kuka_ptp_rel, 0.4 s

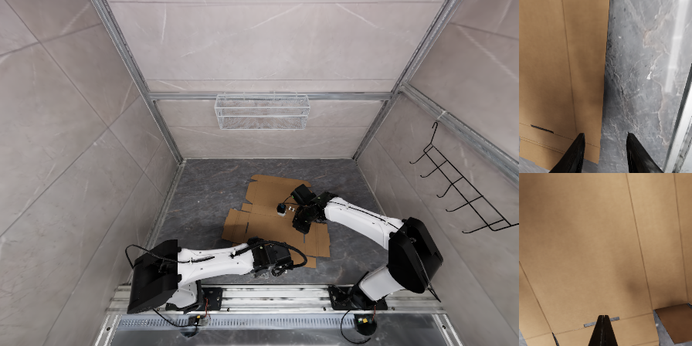R joints 35 95 63 -48 -7 -30, 259 -101 73, 9 20 -98, 91 -42 -1, 0. L joints -72 88 53 -50 -14 25, 120 57 58, 25 -2 -97, -96 12 -25, 38. Camera -51 66 801, 65 -1 -76, 0 -100 0

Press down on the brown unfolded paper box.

R: PTP_REL {A1 0.50, A2 3.02, A3 -5.18, A4 7.87, A5 -1.58, A6 -5.38}
